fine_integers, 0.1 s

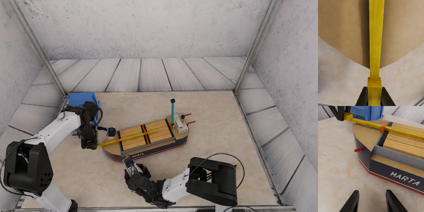R 196 77 62, 73 53 -43, 61 -79 6, 43. L 293 254 103, 0 1 -100, -96 -27 -1, 16. Camera -136 -49 865, 66 -1 -75, -2 -100 -1
19648,7733,6206,-22841,-8263,-14767,4258,29316,25440,10318,-24954,18864,96,1576

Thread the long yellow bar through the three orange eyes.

19650,7729,6206,-22854,-8249,-14788,4290,29920,22843,10318,-25242,18574,221,0
